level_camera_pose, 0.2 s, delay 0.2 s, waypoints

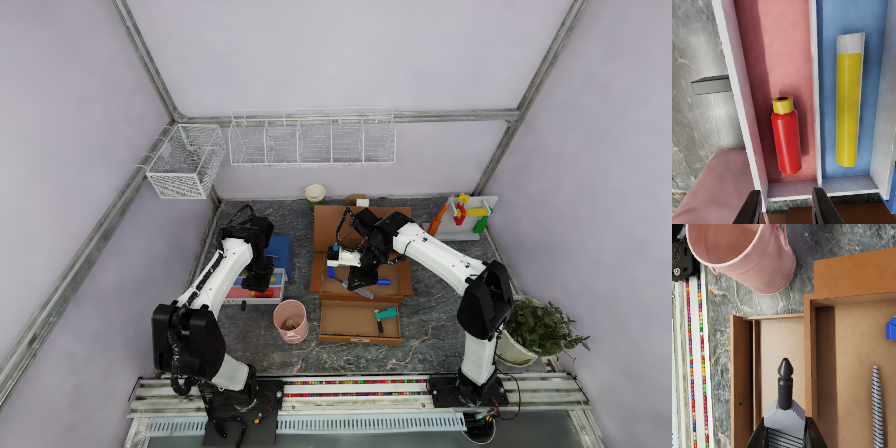R 38 722 364, -48 84 -25, 6 31 95, 20. L -227 749 377, -6 100 1, 10 -1 99, 30. Camera 888, -1 77 63, 100 1 0
R509681341452584475506531595020 L443687344494600501510499599030

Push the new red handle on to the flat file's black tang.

R510681341453585475507531595000 L442692347501600492501508600029
